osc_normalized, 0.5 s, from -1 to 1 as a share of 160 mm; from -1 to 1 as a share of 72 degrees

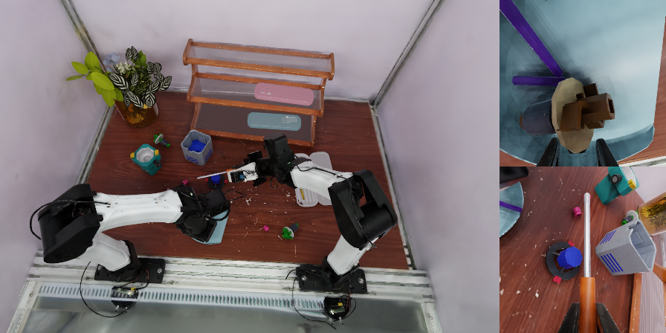R 310 3 103, 19 81 -56, 76 24 61, 12. L 116 106 29, 2 0 -100, -35 -94 -1, 27. Camera -135 -40 883, 51 0 -86, 4 -100 2

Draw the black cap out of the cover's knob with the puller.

[0.326, -0.131, -0.051, 0.134, 0.079, -0.125, 1.00, 0.496, -0.168, 0.369, -0.139, -0.199, -0.171, -0.04]
